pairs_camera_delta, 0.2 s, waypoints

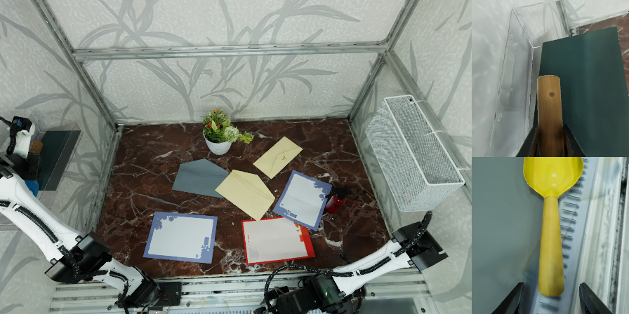R 98 486 811, -59 57 57, -27 -81 52, 55. L -555 7 702, -29 -15 95, 94 16 31, 23. Camera 968, -1 -56 -83

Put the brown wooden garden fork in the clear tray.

R: position x=-13 y=+5 z=-2 rotation rx=-1.5 ry=-2.4 rz=+1.0 grip=+1 | L: position x=+4 y=+1 z=+0 rotation rx=+0.6 ry=+1.2 rz=-0.8 grip=-23
